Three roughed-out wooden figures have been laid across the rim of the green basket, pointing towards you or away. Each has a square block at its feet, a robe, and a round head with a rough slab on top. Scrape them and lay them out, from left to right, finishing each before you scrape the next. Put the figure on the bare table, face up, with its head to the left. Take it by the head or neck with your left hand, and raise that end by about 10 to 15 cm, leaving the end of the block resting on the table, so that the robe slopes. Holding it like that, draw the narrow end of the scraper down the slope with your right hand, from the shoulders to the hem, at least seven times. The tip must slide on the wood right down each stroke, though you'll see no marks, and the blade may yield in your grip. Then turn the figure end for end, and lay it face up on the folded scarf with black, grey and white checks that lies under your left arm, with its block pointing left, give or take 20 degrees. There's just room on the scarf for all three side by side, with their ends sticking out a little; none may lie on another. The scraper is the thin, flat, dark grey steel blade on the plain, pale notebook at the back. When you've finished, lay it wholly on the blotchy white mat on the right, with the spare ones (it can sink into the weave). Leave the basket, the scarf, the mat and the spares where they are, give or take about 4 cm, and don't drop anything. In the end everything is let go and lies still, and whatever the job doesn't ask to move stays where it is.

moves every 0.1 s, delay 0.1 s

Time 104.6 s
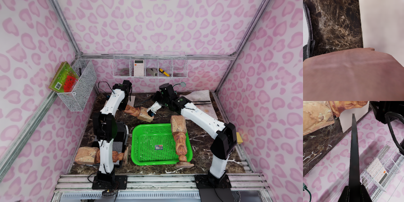C549 R499655391446554565435425508015 L441688398470593522516482597053

R492503494498497499490
R492508495497497499490
R491508496497497499490
R491506496498497499490
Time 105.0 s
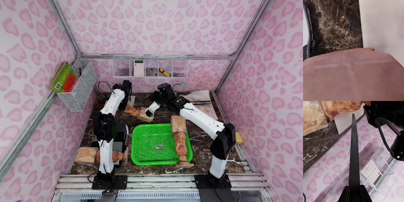C549 R496653389445553564435424506015 L441688398470593522516482597053

R494504496498497499490
R497504496498498499490
R499505497498498499490
R499506497498498499490
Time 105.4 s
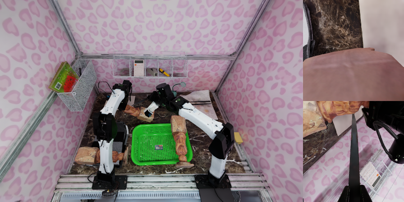C549 R494653389444552564435424505015 L441688398470593522516482597053

R499506497498498499490
R499506497498498499490
R499506497
R500506498
R500505499
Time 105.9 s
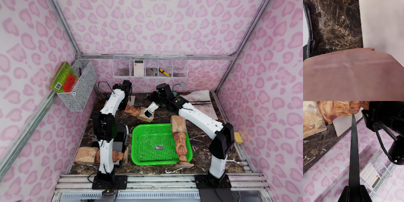C549 R494653389443553563435424505015 L441688398470593522516482597053

R500504499
R501503500
hold
hold
